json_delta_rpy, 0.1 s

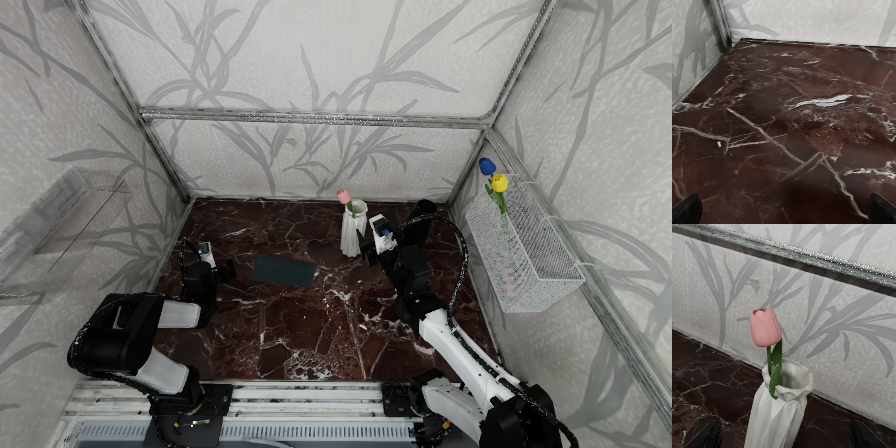R 362 -163 298, 93 36 -3, 36 -91 23, 71. L 384 336 77, 90 25 -37, 25 -97 -5, 93. Camera -86 -54 865, 63 -2 -78, 0 -100 3

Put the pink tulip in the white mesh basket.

{"right": {"position": {"x": 0.0, "y": 1.9, "z": -1.3}, "rotation": {"roll": 0.1, "pitch": -0.1, "yaw": 0.4}, "grip": 0.75}}
